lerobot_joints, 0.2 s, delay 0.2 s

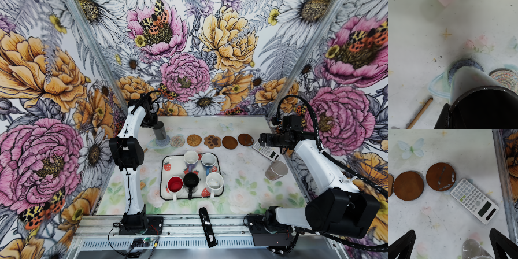R joints -10 81 70 -47 -3 -5, 356 -356 196, 54 -4 -84, -8 -100 0, 93. L joints 2 133 134 -75 -1 -5, 511 320 151, 28 4 -96, 12 -99 0, 6. Camera -65 58 794, 65 -1 -76, -1 -100 0
{"right_j1.pos": -9.7, "right_j2.pos": 80.6, "right_j3.pos": 70.2, "right_j4.pos": -46.8, "right_j5.pos": -3.0, "right_j6.pos": -5.0, "right_grip.pos": 100, "left_j1.pos": 1.7, "left_j2.pos": 132.9, "left_j3.pos": 133.8, "left_j4.pos": -74.7, "left_j5.pos": -1.4, "left_j6.pos": -4.9, "left_grip.pos": 7}

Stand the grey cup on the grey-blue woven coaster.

{"right_j1.pos": -9.7, "right_j2.pos": 80.6, "right_j3.pos": 70.2, "right_j4.pos": -46.8, "right_j5.pos": -3.0, "right_j6.pos": -5.0, "right_grip.pos": 100, "left_j1.pos": 1.7, "left_j2.pos": 130.1, "left_j3.pos": 123.8, "left_j4.pos": -66.8, "left_j5.pos": -1.4, "left_j6.pos": -4.9, "left_grip.pos": 0}
